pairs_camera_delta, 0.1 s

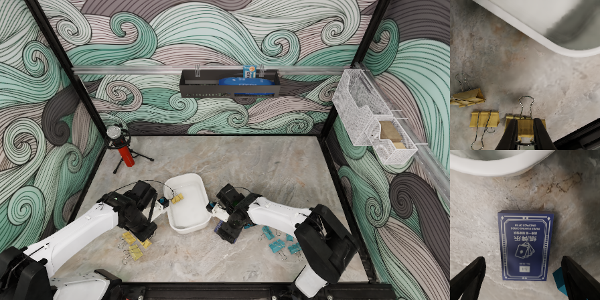R 16 292 871, -24 54 81, 51 -63 58, 78. L -271 290 821, 7 58 81, 77 49 -41, 19. Camera 893, 0 -66 -75

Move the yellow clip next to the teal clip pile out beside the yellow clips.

R: position x=-2 y=+4 z=+10 rotation rx=+1.0 ry=-0.2 rz=+0.3 grip=+1 | L: position x=+4 y=+8 z=+18 rotation rx=+2.5 ry=+0.7 rz=-0.7 grip=-19
